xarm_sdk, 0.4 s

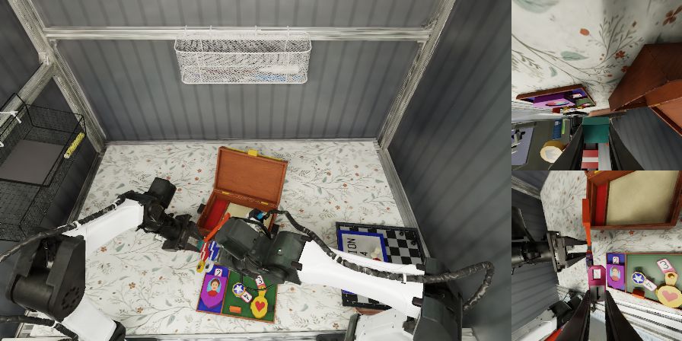R 182 18 185, 40 48 -78, -19 -79 -58, 21. L 258 112 85, -9 -63 -77, 95 -28 12, 31. Camera -122 -49 882, 63 -1 -77, -2 -100 0
right.set_servo_cartesian([182.1, 18.5, 185.0, -143.1, -12.9, -23.2])
right.set_gripper_position(186)
left.set_servo_cartesian([257.9, 112.4, 85.5, 171.3, 38.4, 68.2])
left.set_gripper_position(280)

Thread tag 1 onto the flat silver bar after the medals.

right.set_servo_cartesian([184.9, 26.8, 190.3, -140.8, -13.2, -23.8])
right.set_gripper_position(0)
left.set_servo_cartesian([257.9, 112.4, 85.5, 171.2, 38.5, 68.1])
left.set_gripper_position(0)
